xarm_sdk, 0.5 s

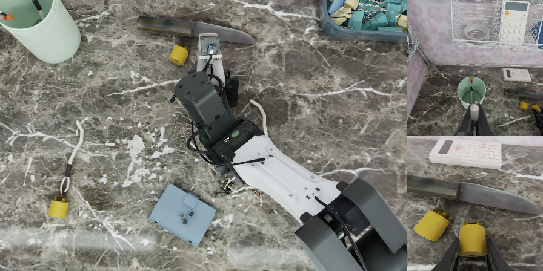R 481 -20 26, 81 7 -58, 6 -100 -3, 31. L 452 281 348, 86 -7 -50, -6 -100 3, 5. Camera 225 4 768, 16 -2 -99, -1 -100 2
right.set_servo_cartesian([481.5, -19.8, 26.1, -176.8, -54.6, 1.0])
right.set_gripper_position(282)
left.set_servo_cartesian([451.8, 281.4, 347.6, 176.4, -60.0, -0.3])
left.set_gripper_position(48)

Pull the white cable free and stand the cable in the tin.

right.set_servo_cartesian([486.0, -24.4, 19.1, -180.1, -55.8, 1.0])
right.set_gripper_position(0)
left.set_servo_cartesian([538.7, 284.4, 260.6, 179.3, -48.5, -1.8])
left.set_gripper_position(0)
